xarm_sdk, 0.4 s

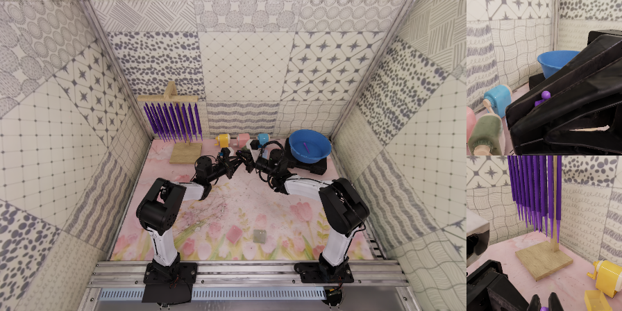R 424 32 234, 55 84 -2, 84 -55 -1, 8. L 420 29 193, 55 -83 -1, -83 -55 1, 22. Camera -119 61 881, 63 0 -77, 0 -100 0
right.set_servo_cartesian([423.5, 31.7, 234.2, -163.4, -88.7, 40.2])
right.set_gripper_position(75)
left.set_servo_cartesian([420.2, 29.2, 193.3, 149.3, -89.2, -25.8])
left.set_gripper_position(201)

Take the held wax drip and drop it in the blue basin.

right.set_servo_cartesian([462.6, -59.5, 236.0, -159.0, -86.7, 29.2])
right.set_gripper_position(0)
left.set_servo_cartesian([423.0, 99.7, 186.3, 147.3, -88.7, -12.2])
left.set_gripper_position(204)
